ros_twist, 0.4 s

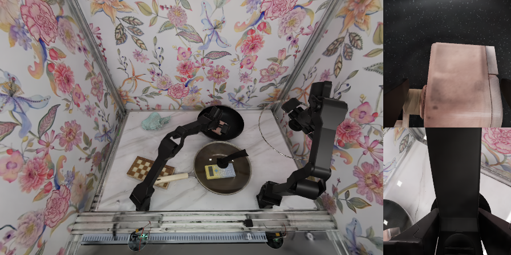R 235 -407 350, 49 -29 -82, -80 -53 -29, 28. L 470 -121 62, 54 -44 -72, -58 -81 6, 86. Camera -225 61 880, 64 -1 -77, -1 -100 -1

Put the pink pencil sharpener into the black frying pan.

right_twist: {linear: {x: 0.000, y: 0.000, z: 0.000}, angular: {x: 0.00, y: 0.00, z: 0.00}}
right_gripper: {position: 0.000}
left_twist: {linear: {x: -0.003, y: 0.009, z: 0.042}, angular: {x: 0.00, y: 0.00, z: 0.00}}
left_gripper: {position: 0.086}
